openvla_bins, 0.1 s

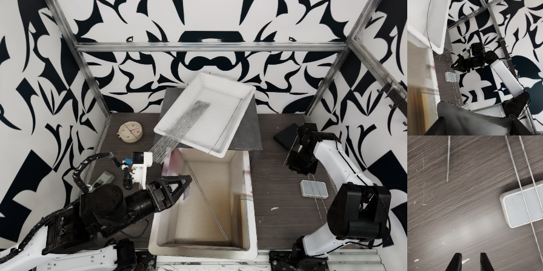R 377 142 873, 8 51 85, 90 33 -28, 20. L -54 117 532, 80 -34 49, 39 -33 -86, 61. Camera 903, 1 -61 -79

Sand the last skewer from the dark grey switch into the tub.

129 127 134 127 129 130 59 128 128 128 128 128 128 160
